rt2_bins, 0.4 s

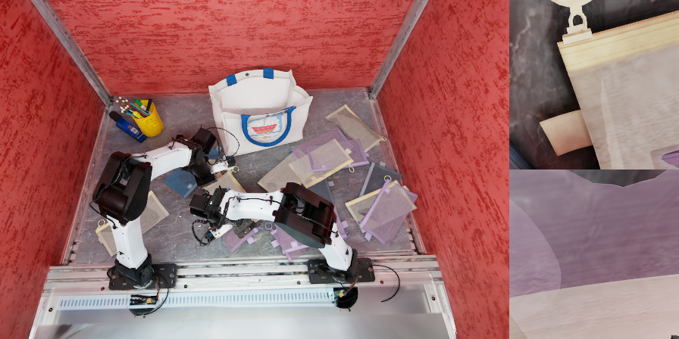R 184 -1 31, 27 -22 -94, 81 57 10, 85. L 330 116 14, 5 -15 -99, -94 -34 0, 3. Camera -115 -40 934, 47 -1 -88, -3 -100 -1

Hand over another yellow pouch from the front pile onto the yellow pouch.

0 124 138 162 147 66 125 113 129 128 128 128 128 129 249
